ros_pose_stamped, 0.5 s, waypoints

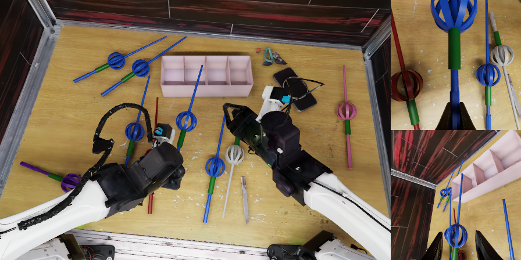R 336 -95 201, 80 46 -38, -2 -61 -79, 40. L 225 50 113, 49 -34 -80, -24 -94 25, 11. Camera 1 6 846, 40 -2 -92, 0 -100 2
right_pose: {position: {x: 0.3364, y: -0.0954, z: 0.2011}, orientation: {x: -0.804, y: 0.207, z: -0.399, w: 0.390}}
right_gripper: {position: 0.0402}
left_pose: {position: {x: 0.2248, y: 0.0496, z: 0.1130}, orientation: {x: 0.946, y: -0.084, z: 0.273, w: 0.156}}
left_gripper: {position: 0.0109}

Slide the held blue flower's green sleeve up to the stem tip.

right_pose: {position: {x: 0.3223, y: -0.0402, z: 0.2027}, orientation: {x: -0.803, y: 0.283, z: -0.306, w: 0.426}}
right_gripper: {position: 0.0401}
left_pose: {position: {x: 0.2899, y: 0.0358, z: 0.1734}, orientation: {x: 0.904, y: -0.183, z: 0.224, w: 0.316}}
left_gripper: {position: 0.0103}
